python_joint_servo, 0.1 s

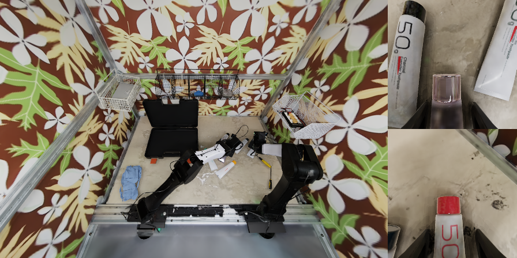R joints -7 109 51 5 21 24, 418 -408 18, 52 -41 -75, -61 -79 1, 55. L joints -55 149 124 -32 -14 -20, 388 -184 17, 49 -30 -82, -53 -85 -1, 55. Camera -45 63 797, 63 0 -78, 0 -100 0
right.servo_j([-0.123, 1.902, 0.897, 0.089, 0.361, 0.423])
right.gripper.move(0.055)
left.servo_j([-0.964, 2.600, 2.163, -0.559, -0.239, -0.345])
left.gripper.move(0.055)

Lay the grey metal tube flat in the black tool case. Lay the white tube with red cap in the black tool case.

right.servo_j([-0.124, 1.918, 0.901, 0.104, 0.349, 0.417])
right.gripper.move(0.056)
left.servo_j([-0.962, 2.604, 2.166, -0.558, -0.234, -0.344])
